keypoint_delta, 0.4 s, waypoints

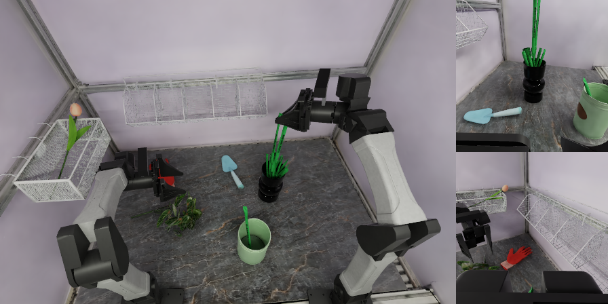R 146 436 499, -90 20 38, 38 -2 92, 5. L -173 636 413, 95 18 26, 27 -2 -96, 74. Camera 858, -1 75 66, 100 2 0

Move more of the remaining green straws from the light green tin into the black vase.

R506576515499500494494502486 L500500500499500504501499496
